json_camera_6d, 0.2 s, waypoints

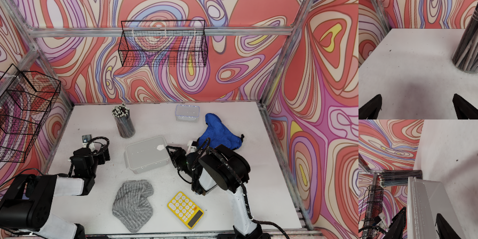R -46 147 963, -67 -44 60, 20 67 72, 39. L -393 133 949, -22 -44 87, 97 -11 20, 91. Camera 905, -1 -63 -77
{"right": {"position": [-0.046, 0.147, 0.963], "rotation": [0.716, -0.598, 0.360, 0.197, 0.669, 0.717], "gripper": 0.039}, "left": {"position": [-0.393, 0.133, 0.949], "rotation": [-0.006, -0.893, -0.449, 0.975, -0.106, 0.197], "gripper": 0.091}}

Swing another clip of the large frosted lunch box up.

{"right": {"position": [-0.040, 0.150, 0.966], "rotation": [0.725, -0.591, 0.355, 0.203, 0.676, 0.709], "gripper": 0.033}, "left": {"position": [-0.393, 0.133, 0.949], "rotation": [-0.006, -0.893, -0.449, 0.975, -0.106, 0.197], "gripper": 0.091}}
